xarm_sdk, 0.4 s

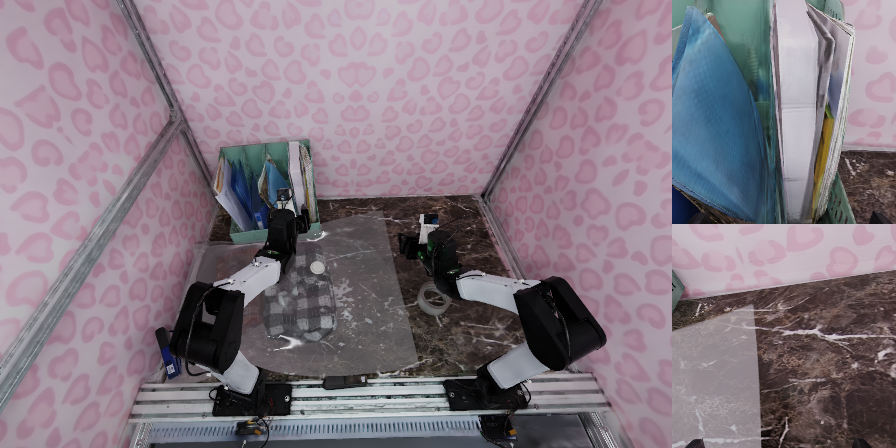R 425 -164 144, 90 22 -38, 13 -96 -26, 66. L 483 216 229, 98 2 -21, 3 -100 5, 70. Camera -123 79 873, 64 0 -77, -2 -100 -1
right.set_servo_cartesian([425.2, -163.5, 144.3, -145.2, -62.8, -24.0])
right.set_gripper_position(595)
left.set_servo_cartesian([482.9, 215.6, 228.6, 168.0, -77.4, 13.2])
left.set_gripper_position(629)

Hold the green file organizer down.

right.set_servo_cartesian([450.2, -97.5, 145.1, -138.2, -52.3, -27.7])
right.set_gripper_position(544)
left.set_servo_cartesian([547.6, 232.7, 239.8, 165.9, -76.1, 17.3])
left.set_gripper_position(617)
